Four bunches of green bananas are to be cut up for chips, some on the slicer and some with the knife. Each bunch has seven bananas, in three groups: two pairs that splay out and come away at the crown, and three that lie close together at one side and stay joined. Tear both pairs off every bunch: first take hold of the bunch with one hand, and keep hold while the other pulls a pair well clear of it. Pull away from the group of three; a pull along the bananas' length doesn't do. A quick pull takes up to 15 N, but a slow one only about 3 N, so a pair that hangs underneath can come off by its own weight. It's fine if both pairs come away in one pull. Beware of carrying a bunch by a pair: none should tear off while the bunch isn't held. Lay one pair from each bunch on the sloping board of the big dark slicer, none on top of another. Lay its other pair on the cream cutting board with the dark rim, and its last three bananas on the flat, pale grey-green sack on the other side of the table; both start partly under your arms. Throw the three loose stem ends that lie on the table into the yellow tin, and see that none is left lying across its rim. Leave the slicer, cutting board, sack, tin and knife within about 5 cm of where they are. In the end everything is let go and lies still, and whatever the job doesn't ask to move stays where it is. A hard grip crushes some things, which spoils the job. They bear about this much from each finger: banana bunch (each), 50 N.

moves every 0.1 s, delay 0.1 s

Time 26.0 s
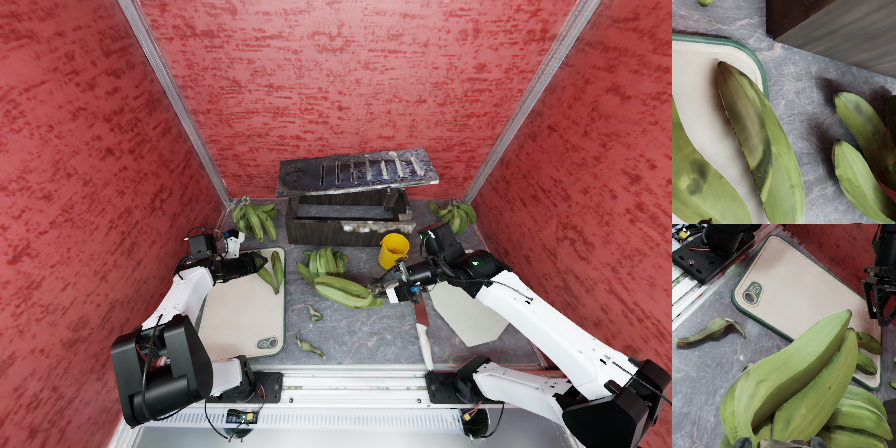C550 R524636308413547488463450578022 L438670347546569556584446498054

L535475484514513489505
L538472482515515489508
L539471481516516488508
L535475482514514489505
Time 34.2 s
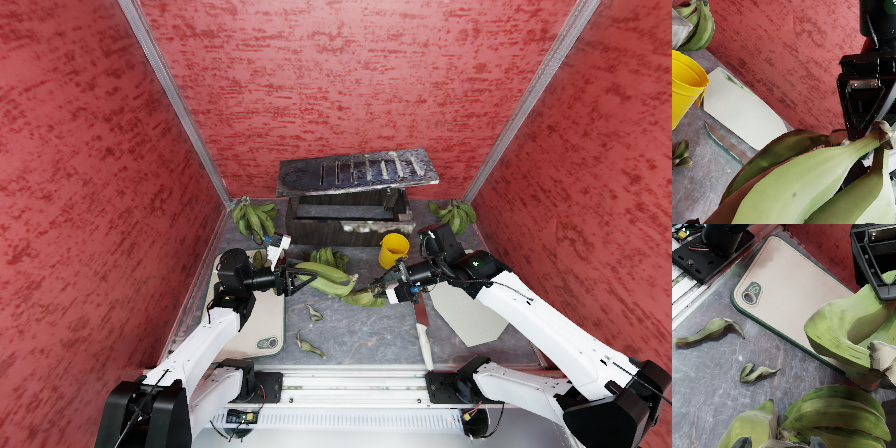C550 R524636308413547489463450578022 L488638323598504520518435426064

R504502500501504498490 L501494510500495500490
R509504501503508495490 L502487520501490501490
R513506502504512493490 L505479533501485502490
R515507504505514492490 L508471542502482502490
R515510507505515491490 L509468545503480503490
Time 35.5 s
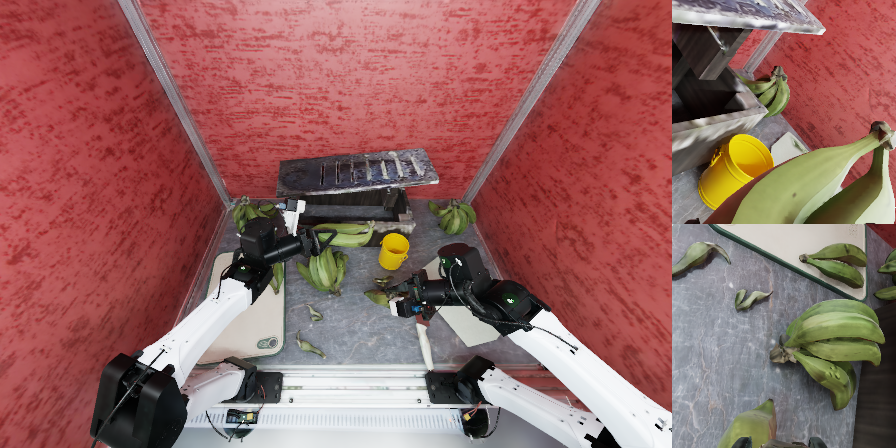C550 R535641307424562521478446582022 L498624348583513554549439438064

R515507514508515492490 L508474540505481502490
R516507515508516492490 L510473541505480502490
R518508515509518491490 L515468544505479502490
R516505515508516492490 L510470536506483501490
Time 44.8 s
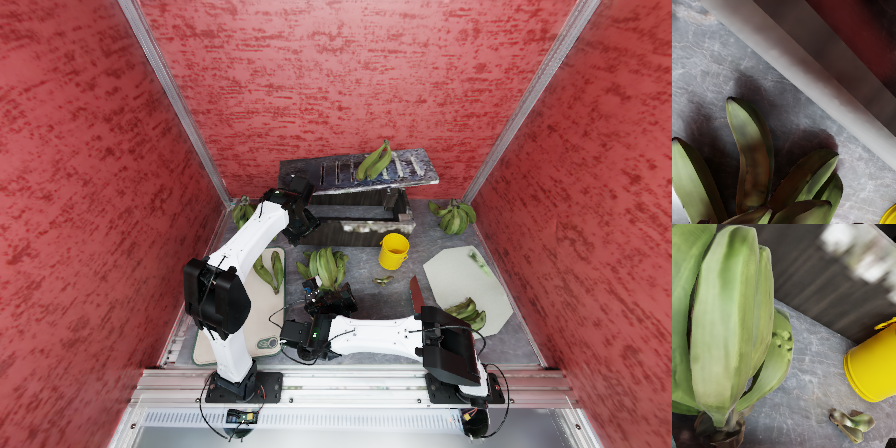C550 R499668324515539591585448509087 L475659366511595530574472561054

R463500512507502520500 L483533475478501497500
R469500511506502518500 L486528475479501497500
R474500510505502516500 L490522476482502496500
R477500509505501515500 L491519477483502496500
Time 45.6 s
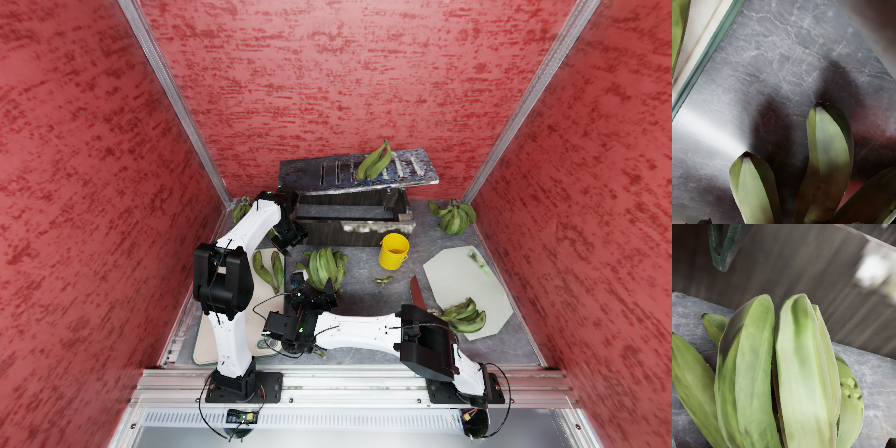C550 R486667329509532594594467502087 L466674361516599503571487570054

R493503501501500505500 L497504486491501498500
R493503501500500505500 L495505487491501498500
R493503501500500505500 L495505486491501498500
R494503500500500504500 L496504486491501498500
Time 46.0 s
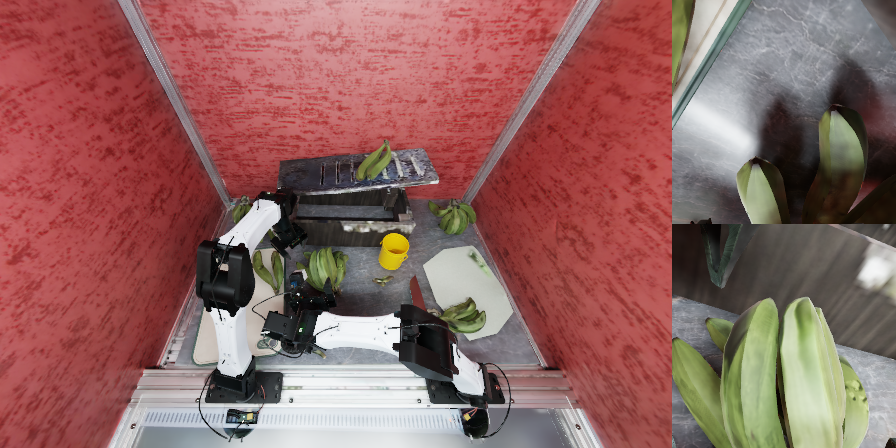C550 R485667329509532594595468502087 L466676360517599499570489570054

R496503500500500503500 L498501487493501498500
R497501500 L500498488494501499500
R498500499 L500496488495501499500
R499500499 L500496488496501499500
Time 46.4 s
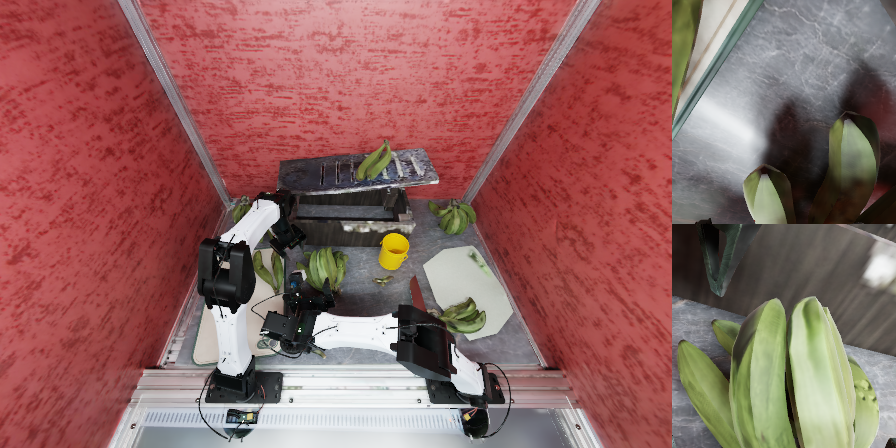C550 R484668330508531595596471502087 L465678360518598495570491571054

L500496487496501499500
L500497487495501499500
L499497488496501500500
L499497491
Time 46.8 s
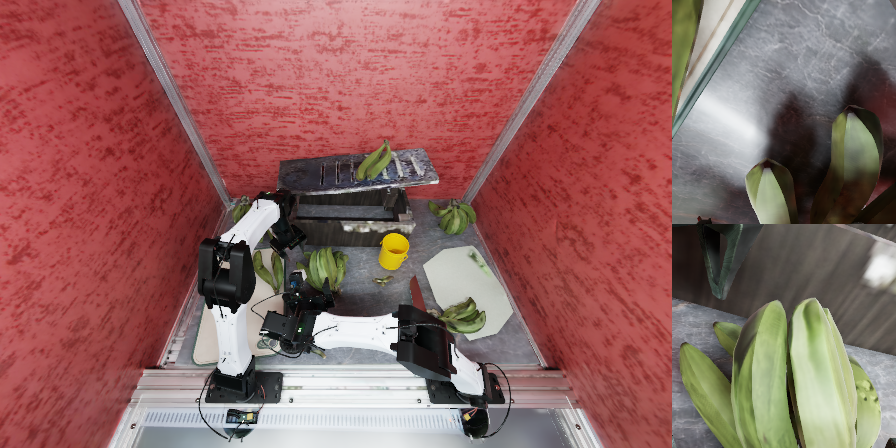C550 R483668330508531595596472501087 L465678359519598494570491570054

L499497494
L500498497
L500498498
L500498499
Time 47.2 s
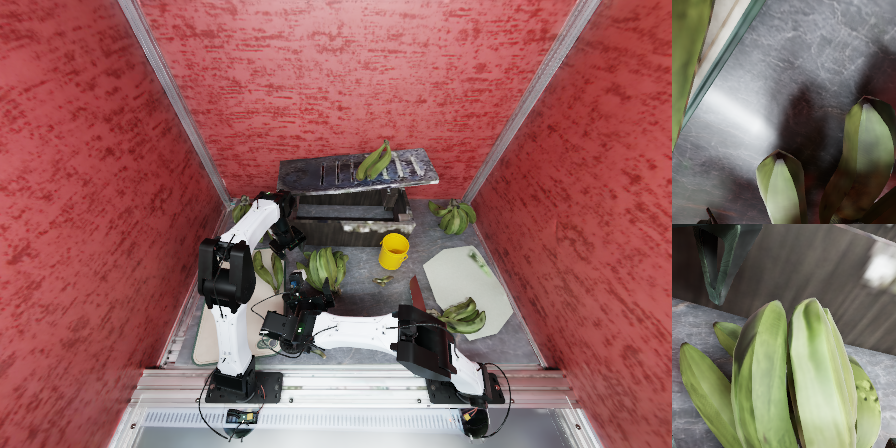C550 R483668330508531595596472501087 L465678357519598490571493570054

L500498499
L500497501
L500496501
L501496501
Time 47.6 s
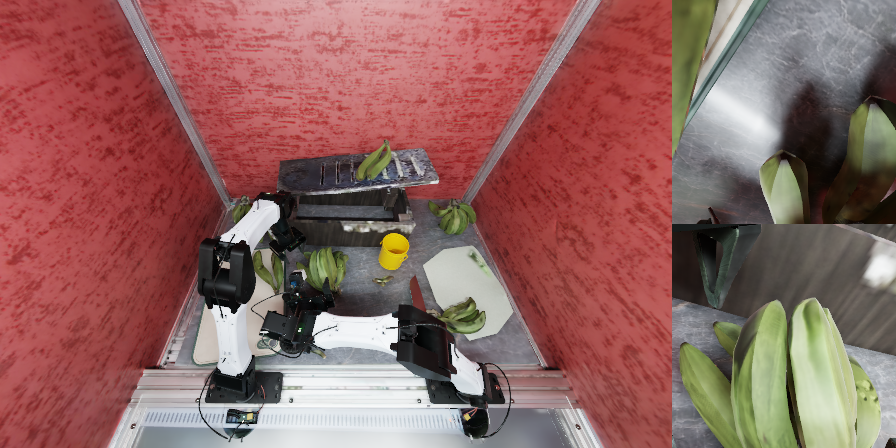C550 R483668330508531595596472501087 L465678356518598490571494570054

L500496501
L500498501
hold
hold
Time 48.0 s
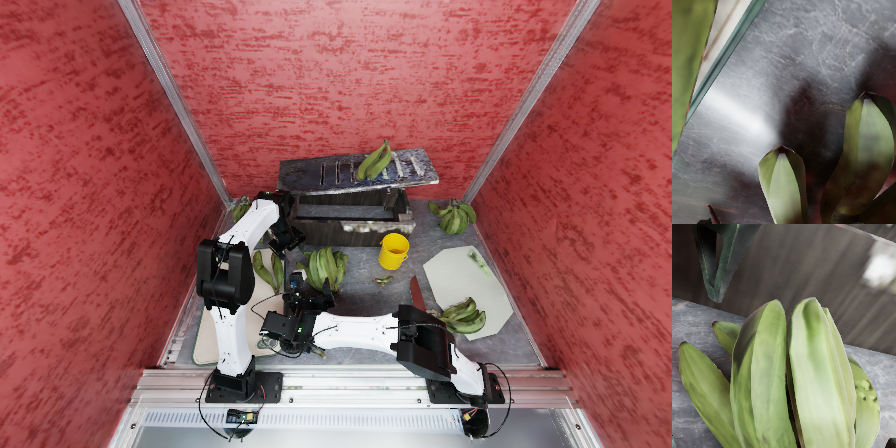C550 R484668330508531595596471501087 L465677356519598491571493570054

hold
R501502510499499501500
R501502520
R503504530
R504502535
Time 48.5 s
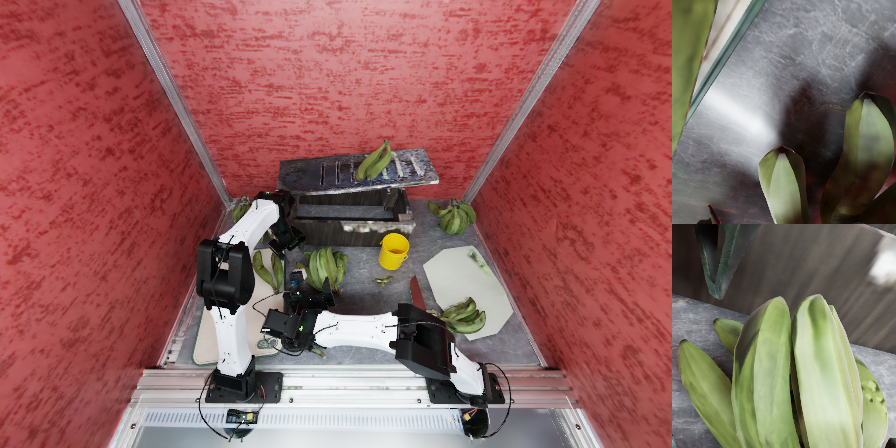C550 R484670332508533594596471502087 L465677356519598491571493570054

R502499531500499503500
R499498524500498503500
R497497518501497503500
R497497514501497502500
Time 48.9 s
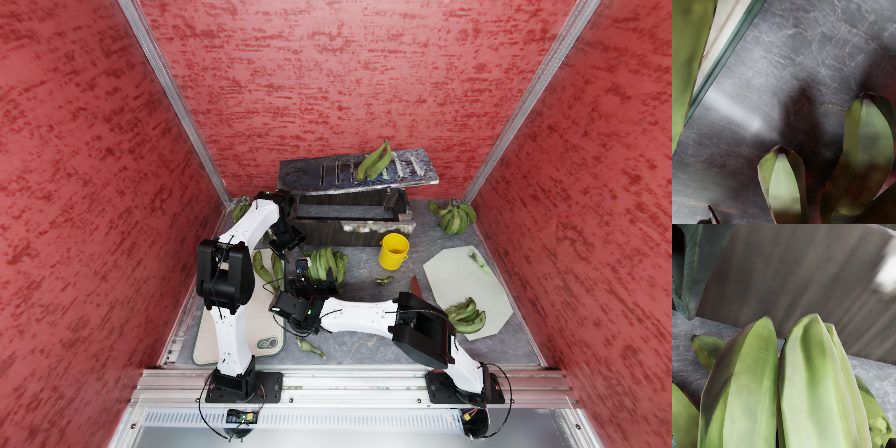C550 R486672342509534594596471501087 L465677356519598491571493570054

R499498513
R499496511
R500497510
R501498509
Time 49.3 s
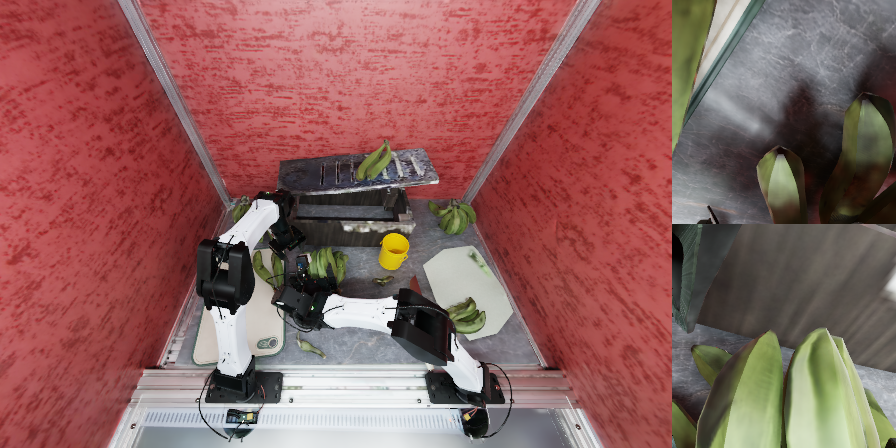C550 R485673345507534594596472503087 L465677357519598491571493570054

R501500510
R502500510500500501500
R502500508500500501493
R501500505501500501493
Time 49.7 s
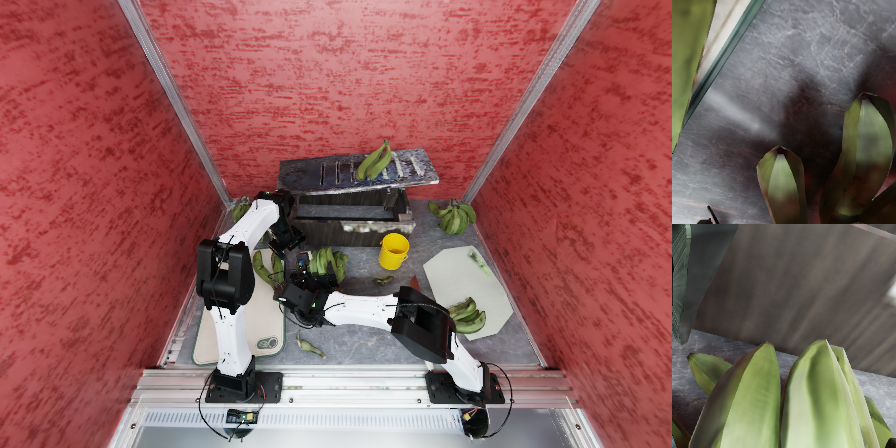C550 R486673347507534594596472503086 L465677357519598491571493570054

R499500503501500501486
R499500502501500501486
R500500502501500500486
R501500502501500500486
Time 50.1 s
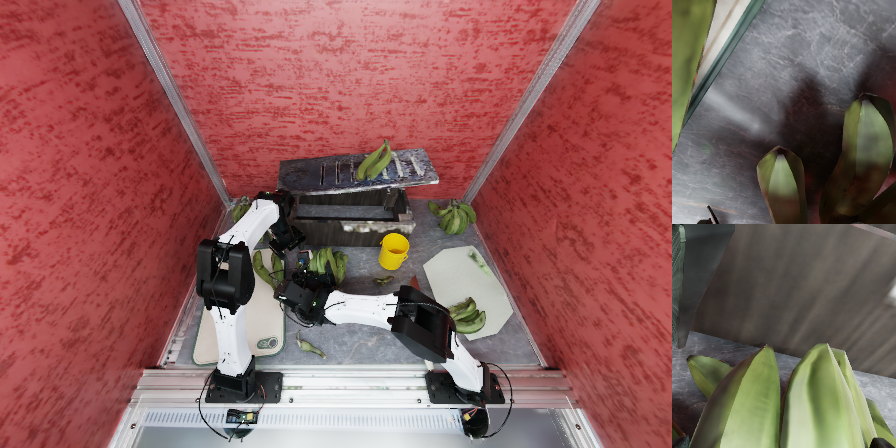C550 R486673348507534594596473503074 L465677357519598491571493570054

R501500502501500500486
R501500502501500500493
R501500502501500500493
R501500502500500500493
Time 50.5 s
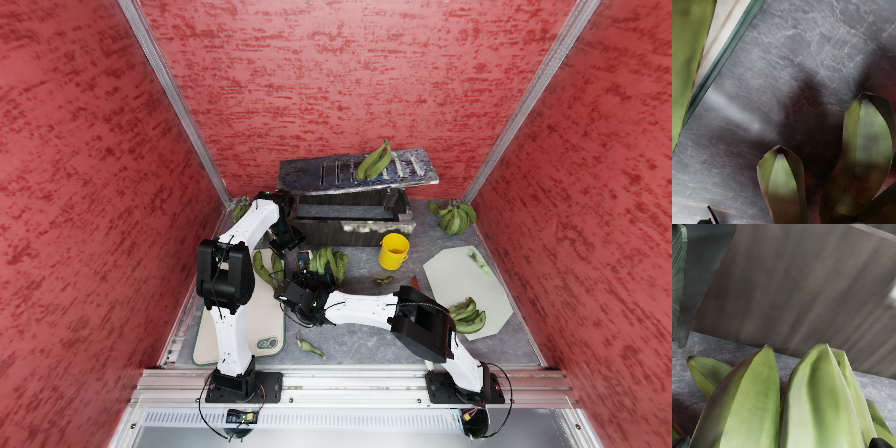C550 R485673348507533594596473503073 L465677357519598491571493570054

hold
hold
hold
L503512502501499499500
L506523504502499499500
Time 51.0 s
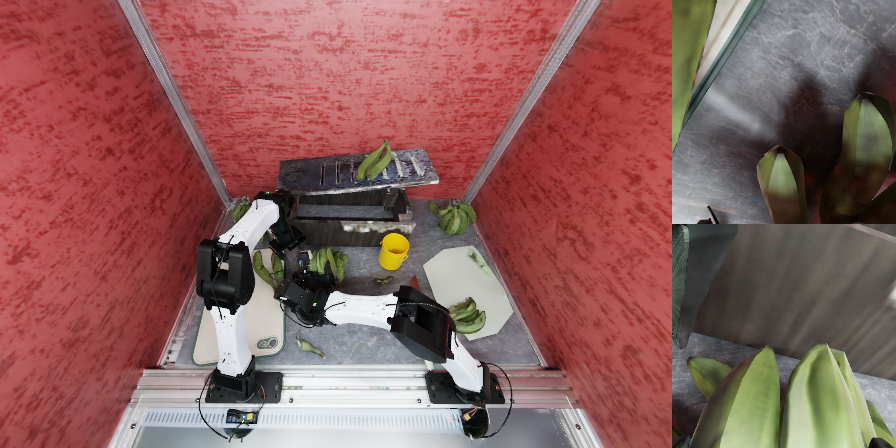C550 R485673348507533594596472503073 L465677357519598491571493570054

L508532503
L510535504502498499500
L511533504502498499500
L511532503
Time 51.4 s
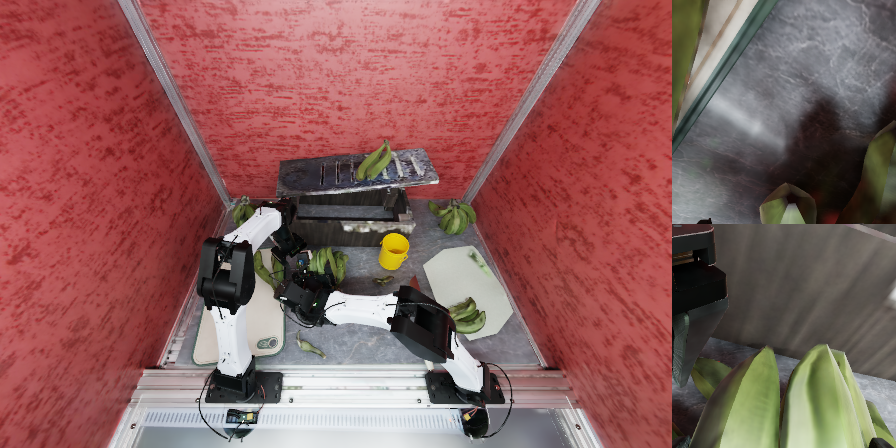C550 R485673348507533594596472503073 L465686355519598491570493571054

L509528502500498500500
L507525501
L505517501499499500493
L503511501499499500493
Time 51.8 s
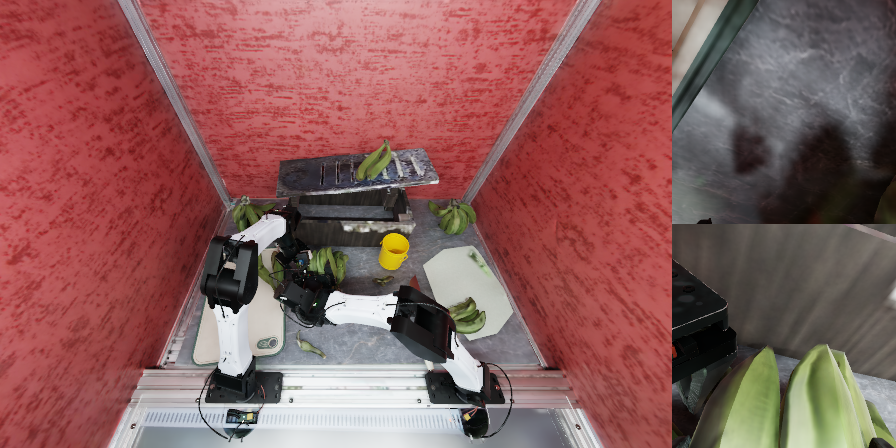C550 R485673348507533594596472503073 L467694355519598491570493571053

L502507501499499500486
L502506501499499500486
L502506500499499500486
L501506499499499500486
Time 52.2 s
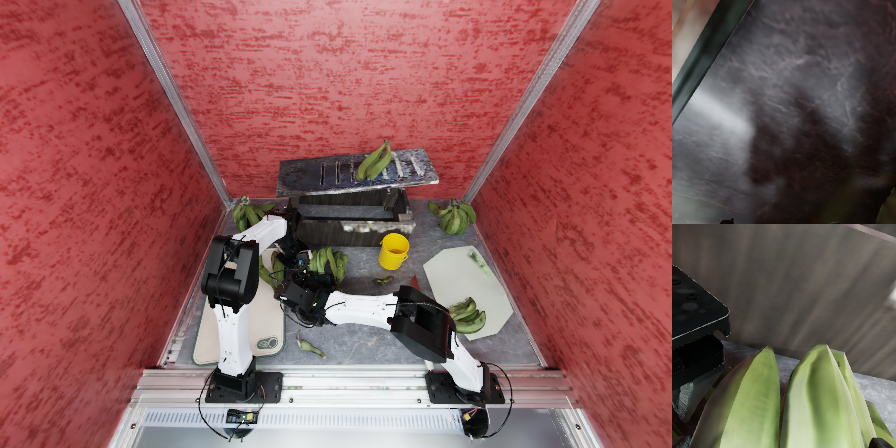C550 R485673348506533594596472503073 L468694355519598492569492572034

L501505499499500500486
L503504499499500499486
L502504500499500499486
L502504500499500499486
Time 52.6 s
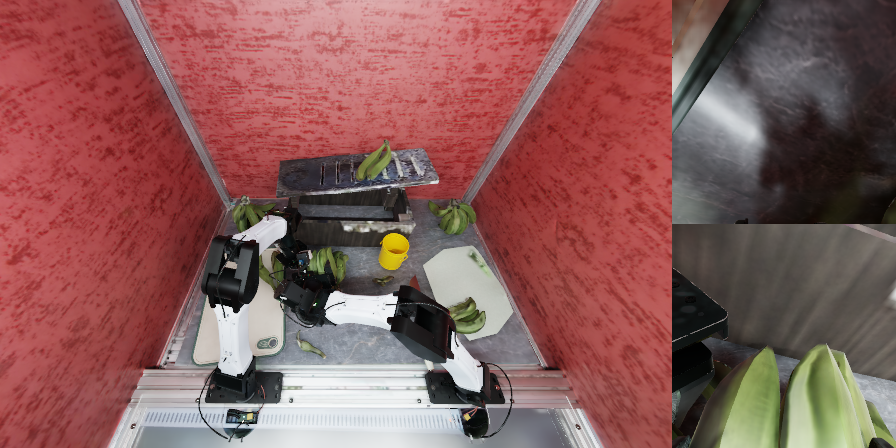C550 R485673348506533594596472503073 L467695355518598492569493572025

L502504500499500499493
L502504499499500499493
R501492498502500498490 L498501502499500499493
R501483496504500497490 L494499505
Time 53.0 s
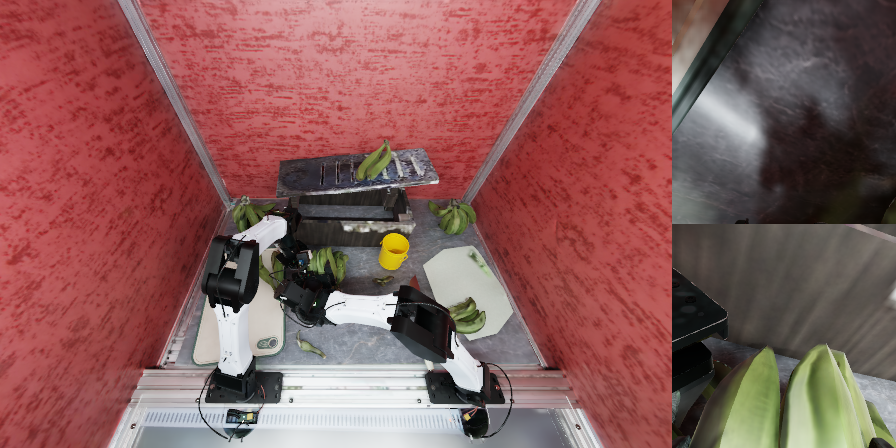C550 R485673348506533594596472503073 L467695355518598492569493572024

R501476494508501493490 L489496509
R500470492512501490490 L485493513
R501470491512501490490 L486493512
R501466489514501487490 L487494511
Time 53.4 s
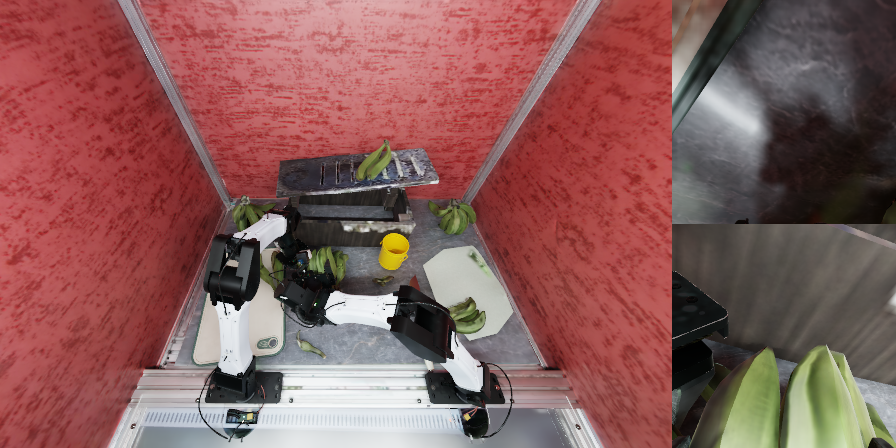C550 R485672349506531595596471503073 L467695356520597489569494572024

R500462485516502485490 L487494508
R501458483517503484490 L486493506
R500457482516503485490 L486493504
R501456481516504485490 L486493502501502504490
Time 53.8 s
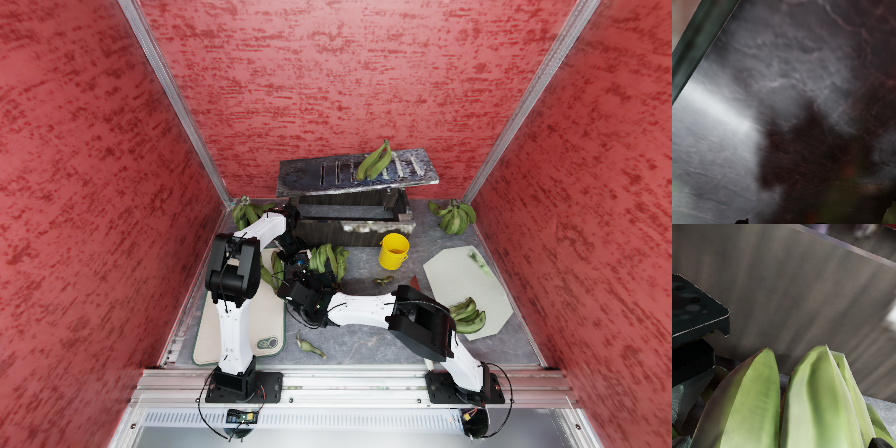C550 R485672350505525597595468504073 L468695358523597490568491573025

R502456480516505484490 L487494501501502504490
R506457482515507485490 L490495500501502504490
R507451486517509492490 L498495499
R505445489518510499490 L505496498
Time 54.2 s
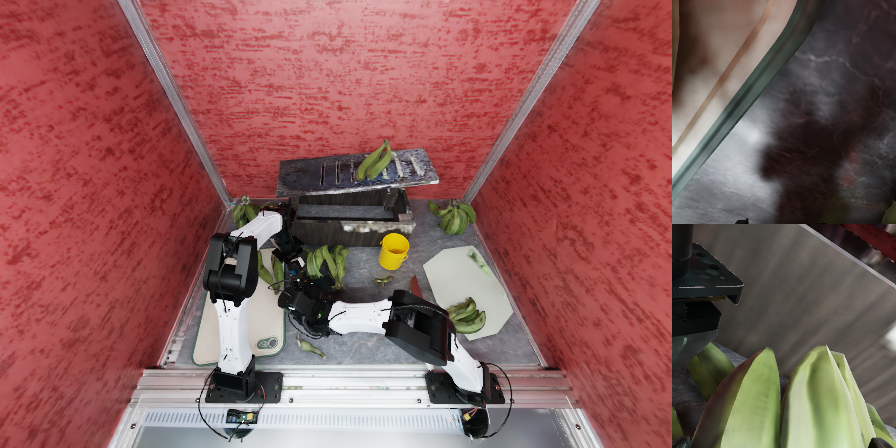C550 R484672346502520598587451508073 L463695359518598491570494571024

R504448489516510503490 L508496498
R504453488514510505490 L507496498
R504459487511510507490 L506496498
R503463487510509507490 L505496498
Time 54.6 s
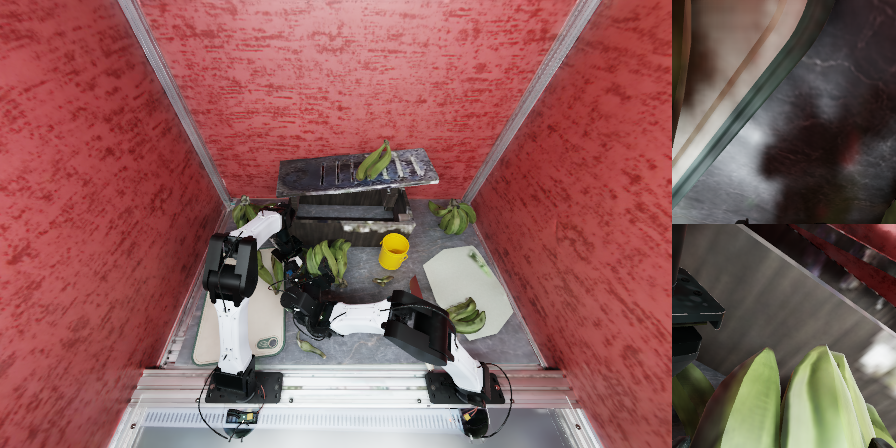C550 R484667347504513599584446504073 L462694359518598491570494571024

R503466487509509507490 L504497499
R502467487508508507490 L504497499
R503469489507508508490 L504497499
R502472491506506508490 L503497499
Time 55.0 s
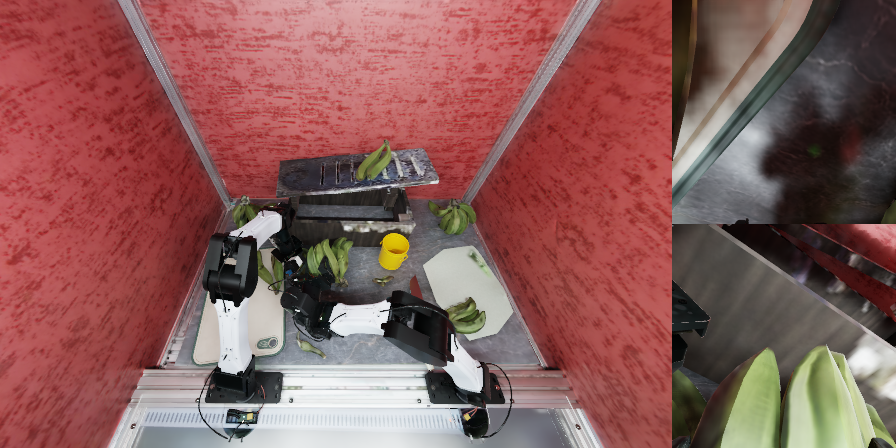C550 R485665346507509599584445500073 L462694359518598491569494572024

R503475496505505508490 L503497499
R504478500504505507490 L503497500
R504484501503503505490 L503497500
R503489501501501503490 L503497500
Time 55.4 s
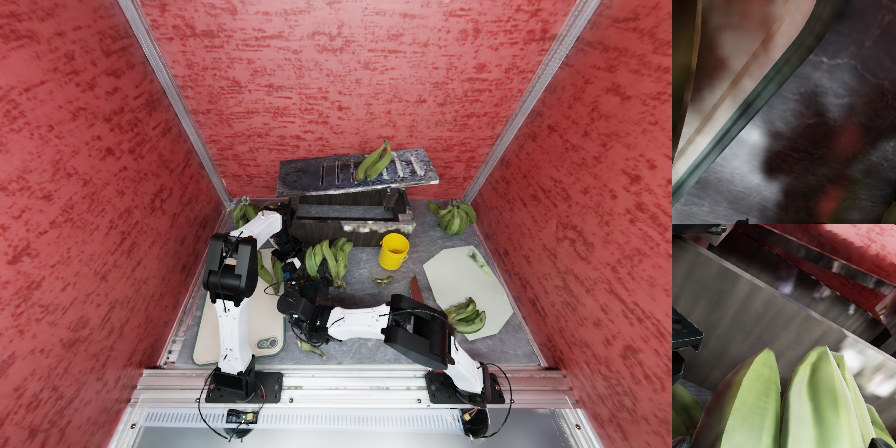C550 R484661344510505599586450494073 L463694359518598490569495573024

R501493501 L503497500
R500495501 L502498500
R500497501 L501498502
L498498504
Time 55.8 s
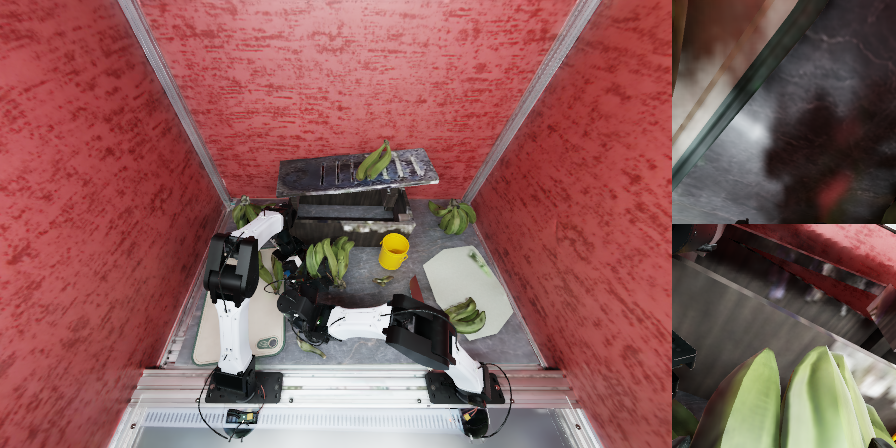C550 R485658344512504599587452492073 L464694357518598489569495572024

R499503501 L497498504
R499505501 L498499504
R498505501 L499499503
R498504501 L500500503
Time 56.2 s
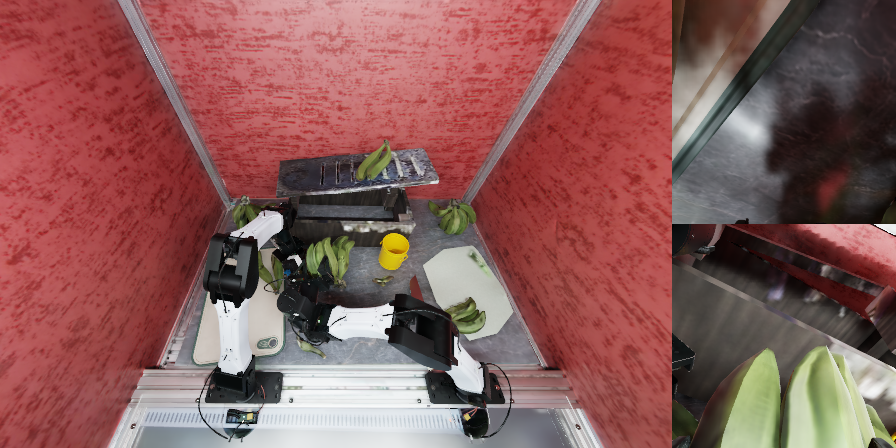C550 R485658344512505599587452492073 L464694358518598490569495572024

R499503501 L499501502
R499503500 L499501502
R500502500
hold
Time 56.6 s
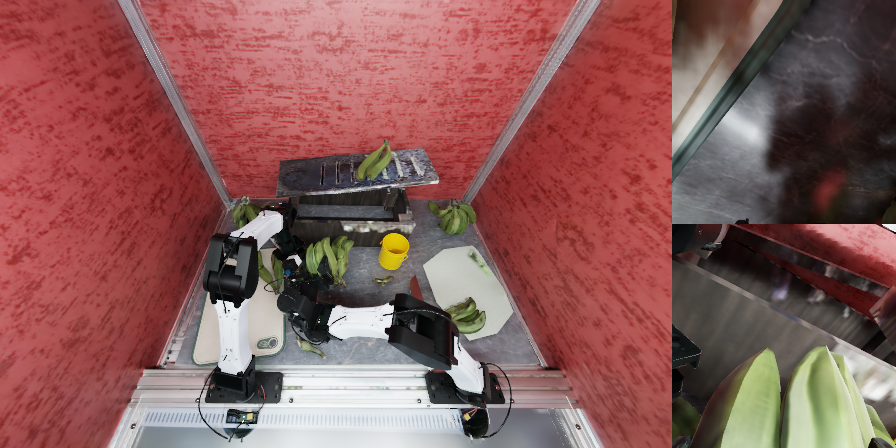C550 R484658344510505599587452494073 L464693358519598491570494572024

hold
hold
hold
hold
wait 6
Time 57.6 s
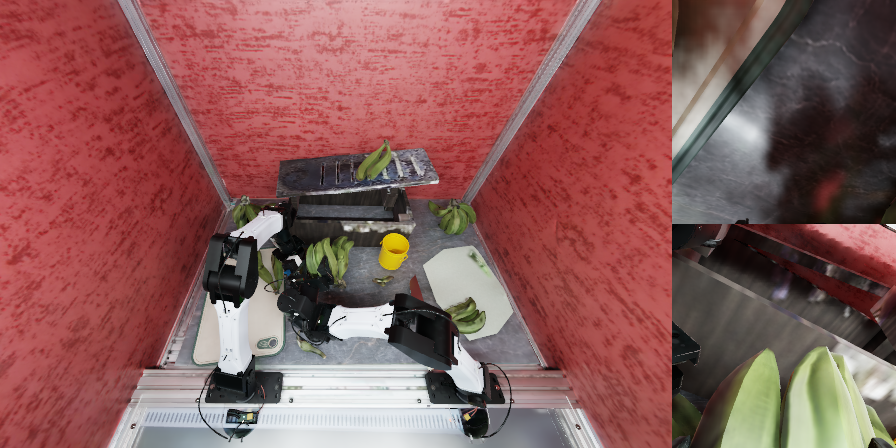C550 R485659344510505599587451494073 L464693358519598491569493572024

hold
R500497496501497497490 L493490502503497502490
R500493491502493495490 L487478504506494504490
R500489487503489492490 L476469505508492506490
R498481485505486493490 L467463506510491507490
R495474485506485494490 L464466504509491508490
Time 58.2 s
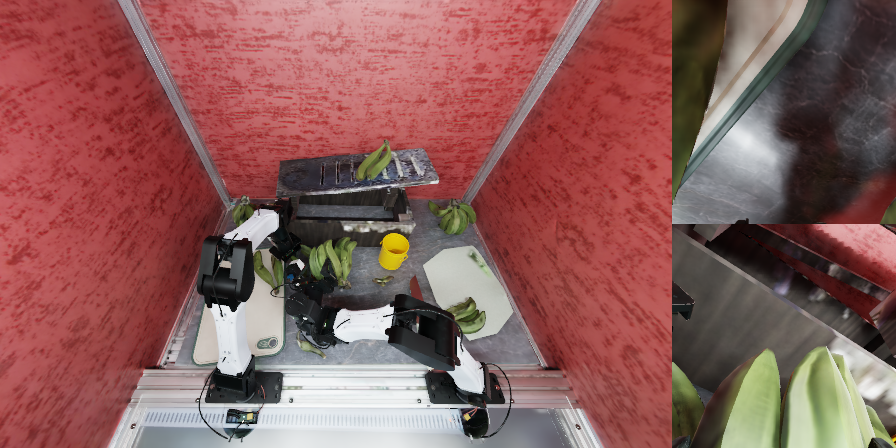C550 R487661343508505600584445496073 L462690359518598495568492573024

R492472484507484495490 L460473499506492508490
R491474485507483495490 L459479496504494508490
R491477485508482494490 L457481495503495507490
R491482489507485496490 L467486496502497506490
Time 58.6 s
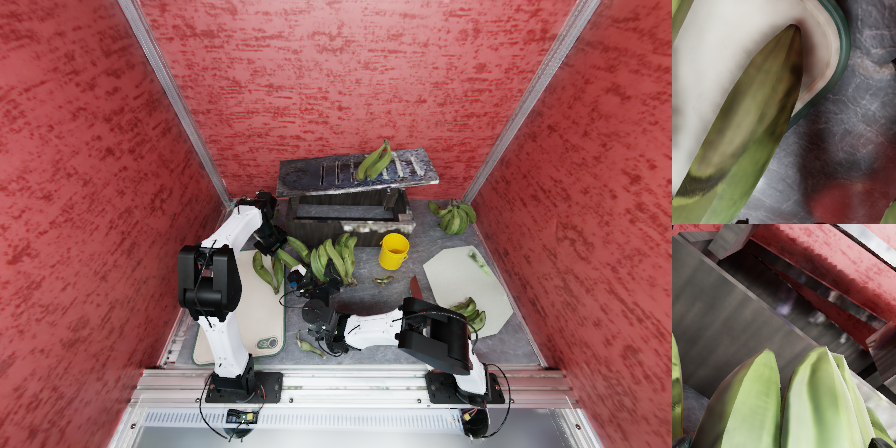C550 R489657339497501600579439503073 L450679361513599506561488578024

R490482490507484496490 L467486494502499506490
R489482490508482496490 L466486492502501505490
R490481489509480495490 L461484489502501505490
R488481491508483498490 L468486491502501504490
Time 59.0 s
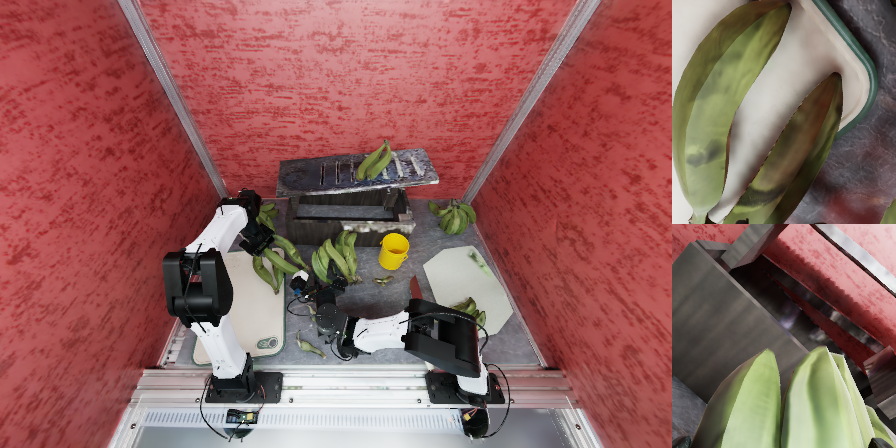C550 R491655337486498599572431509073 L438674358509599508559488580024

R487479491509482498490 L469489486501503504490
R488479493510481498490 L470493481500506503490
R491479493512480497490 L466494475498507502490
R491479495510484499490 L474495481498506502490
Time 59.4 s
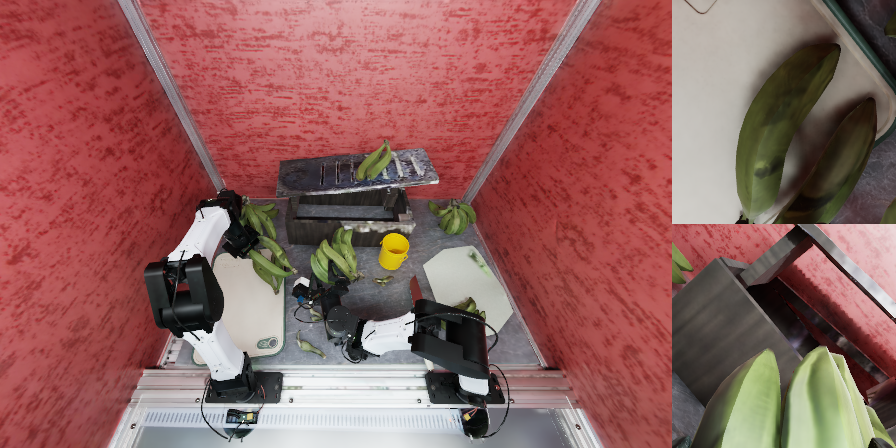C550 R491654335473495596565425514073 L428671354507599509559488580024

R490477494511483500490 L483499476498508500490
R490475492512481500490 L493505468496511498490
R491474491513479500490 L496509459495512497490
R491474492511482502490 L497505471497509497490
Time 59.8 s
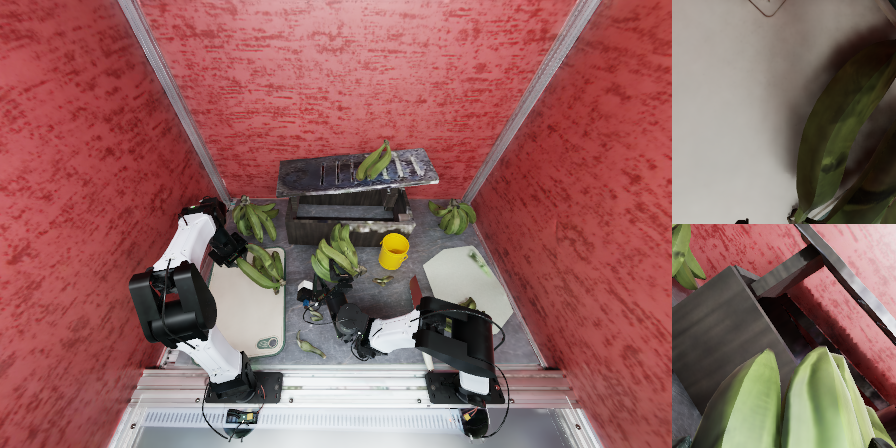C550 R492655335463494593556419517073 L421671344509599505564490576024

R490472492512482502490 L500506471497509497490
R490470490513480502490 L507508470496510496490
R492469489515479502490 L511513461494511495490
R492469490513482504490 L508509471496509496490
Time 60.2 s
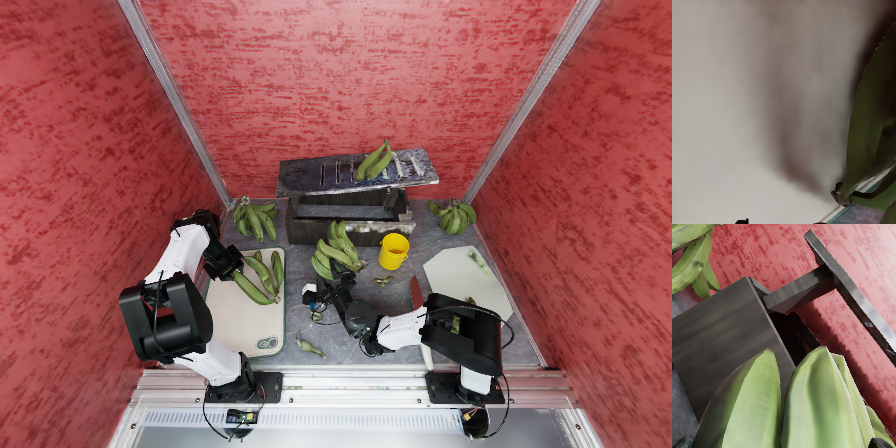C550 R493655336452494588548415520073 L422674334513599500570491571024

R492467490514482504490 L510509471495509495490
R492465488515480504490 L512510469495509495490
R494463488517478503490 L515514461493510494490
R493463488515482506490 L511510470494508495490
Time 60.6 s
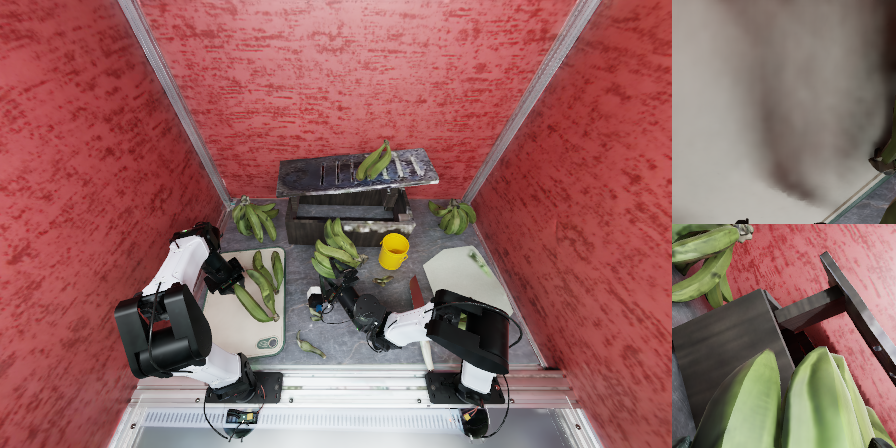C550 R494656336442495581539411522073 L425677323517598495575491565024

R494461487517481505490 L509517476495507495490
R494460485519478504490 L509526478495507495490
R494460485518478505490 L509527480495506495490
R497459487520477505490 L505528489496504497490
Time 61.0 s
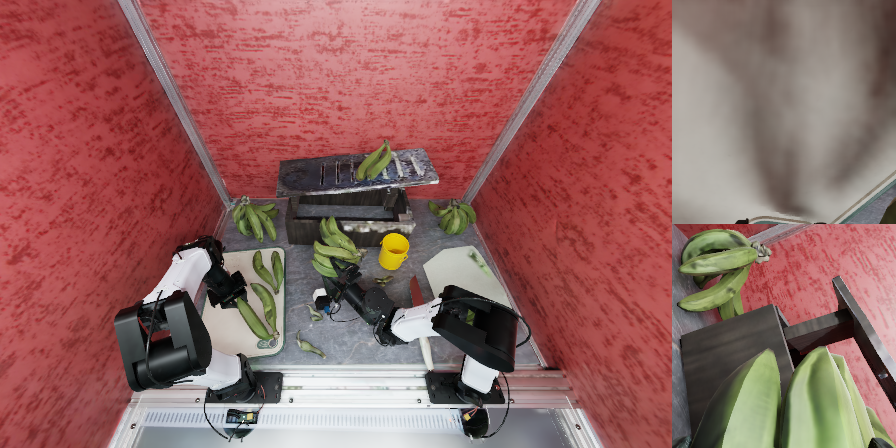C550 R495656337431496572529407523073 L428683314521597488579490561024

R497459486522475504490 L501529500499503499490
R497461485525472502490 L500530502
R498461485527470502490 L501530500
R498461483528469502490 L501521500497501499490
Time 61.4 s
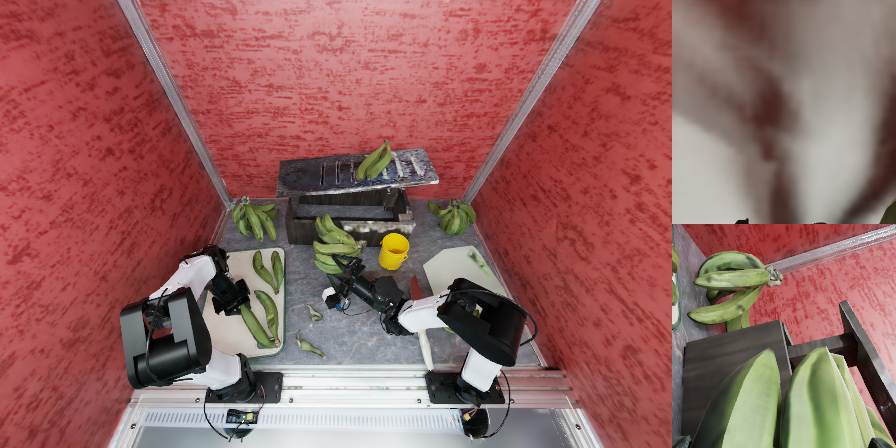C550 R496656339422497562521405521073 L429689313522597488580489558024

R497462482530468502490 L501513500
R497463482531467502490 L501508499497500499522
R496464484532467502490 L501508498497500499522
R496468486532467501490 L501508498497500499515
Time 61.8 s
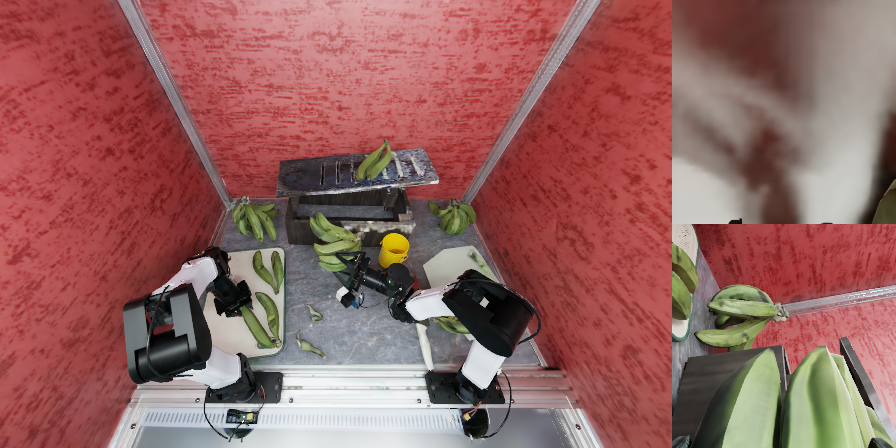C550 R500655340408496540510401513073 L429693314522597489580488558037

R497475487531468500490 L500508497497501500500
R496482486526474501490 L499506497
R496488486523477501490 L499503497
R497492488520479500490 L499501498
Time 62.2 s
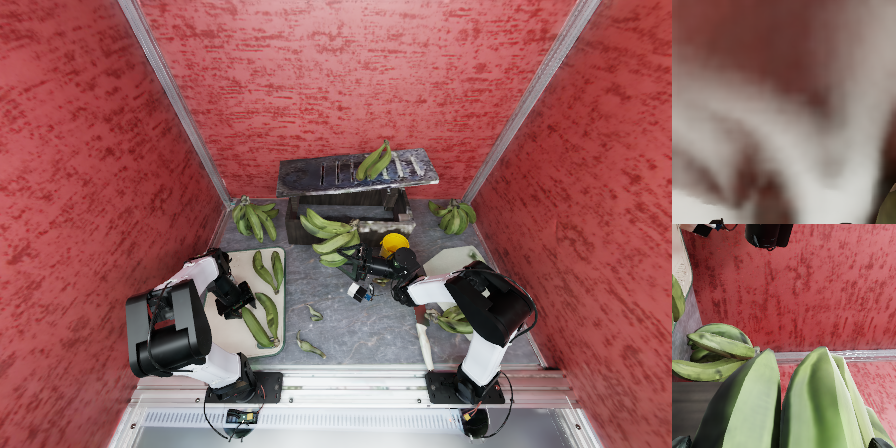C550 R501651340402493517507400498073 L429694313523596487580488559045

R499493492520480500490 L499501498
R500491495518485501490 L499500498
R501493497517486501490 L498500499
R501498497516485500490
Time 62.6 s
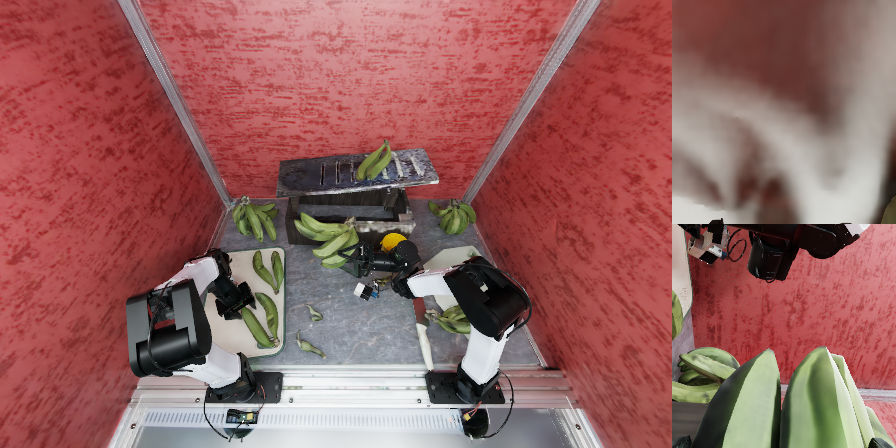C550 R502650339400494503506401489073 L429695313523596486580489558045

R500500498514486500490
R499501498511489500490
R498501497508492501490
R496501497507494501490
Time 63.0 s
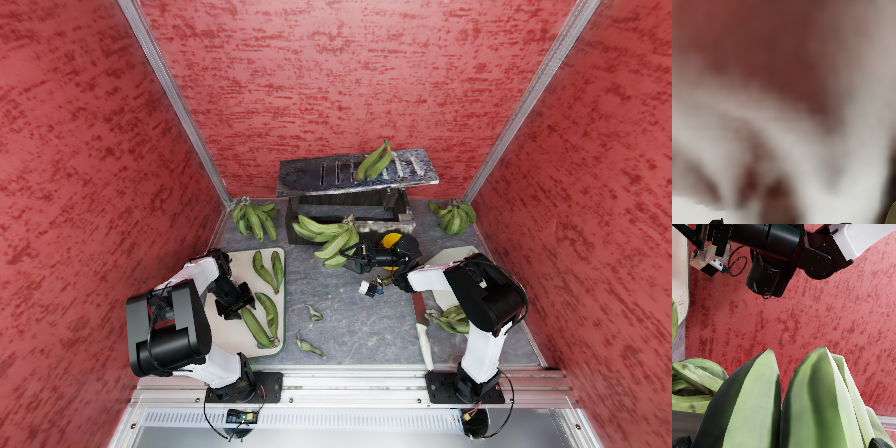C550 R503650339400494494507402482073 L429695313523596486581490558045

R496500499506495501490
R496500500506496502490
R497499500505497502490
R498499499504498501490
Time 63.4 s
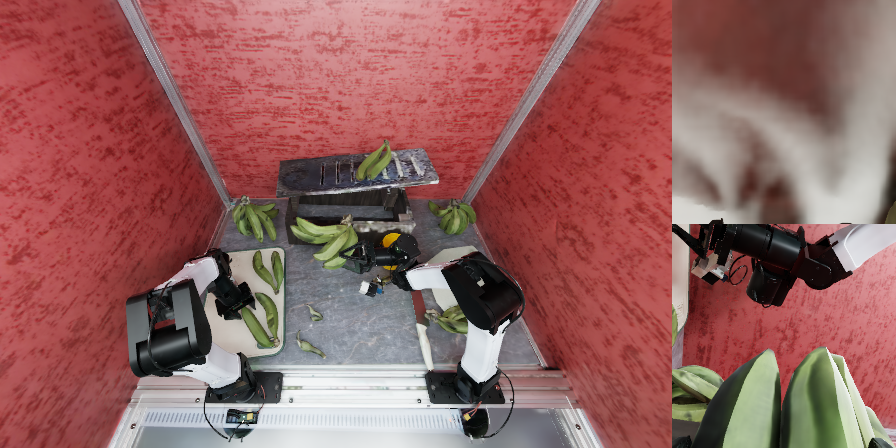C550 R503650339401495490507402480073 L429695313522596486581490558045

R499497499503499501490
R499495499503500501490
R499496500
hold
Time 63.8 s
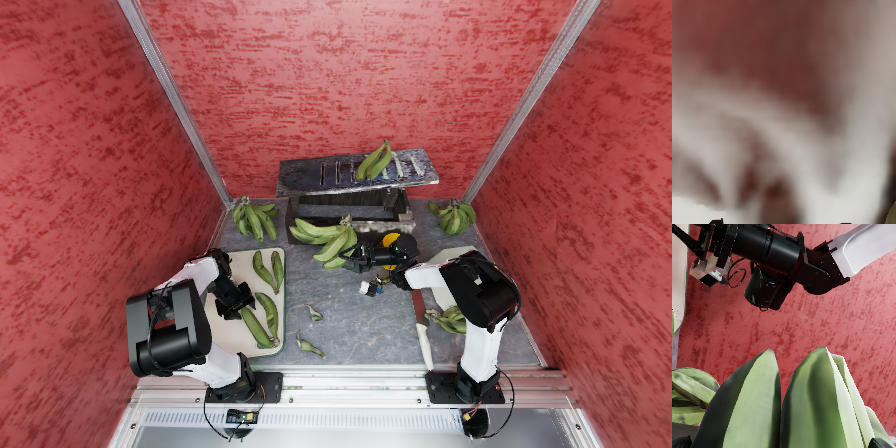C550 R502650339401494488508403477073 L429695313522596486581490558045

hold
hold
L498486502
L495473504
L492454508501500499500
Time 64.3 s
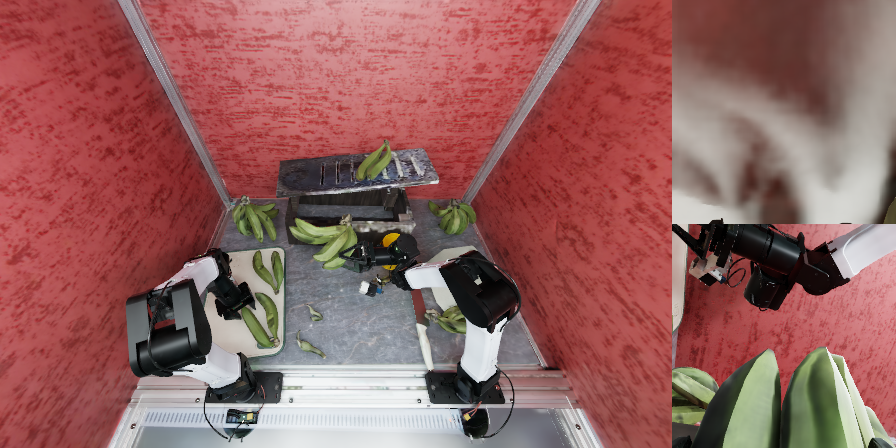C550 R502650339401494488509403476073 L429693313523596486581490558045

L491441508
L505436510506500493500
L521437511509501487500
L537441513512501481506
